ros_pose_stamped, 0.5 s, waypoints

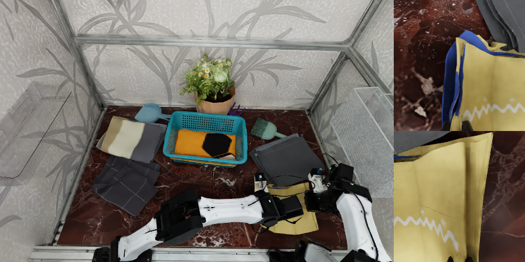R 179 -367 86, 23 -2 -97, -8 -100 0, 9. L 191 -186 77, 56 -17 -81, 0 -98 21, 9. Camera -126 67 891, 62 -1 -78, 1 -100 2
right_pose: {position: {x: 0.1793, y: -0.3669, z: 0.0863}, orientation: {x: 0.993, y: -0.038, z: 0.116, w: 0.003}}
right_gripper: {position: 0.0087}
left_pose: {position: {x: 0.1913, y: -0.1857, z: 0.0768}, orientation: {x: 0.952, y: 0.029, z: 0.289, w: 0.101}}
left_gripper: {position: 0.0091}

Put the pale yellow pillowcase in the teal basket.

right_pose: {position: {x: 0.1805, y: -0.3670, z: 0.0900}, orientation: {x: 0.993, y: -0.038, z: 0.115, w: 0.004}}
right_gripper: {position: 0.0000}
left_pose: {position: {x: 0.1944, y: -0.1875, z: 0.0856}, orientation: {x: 0.950, y: 0.033, z: 0.289, w: 0.110}}
left_gripper: {position: 0.0000}
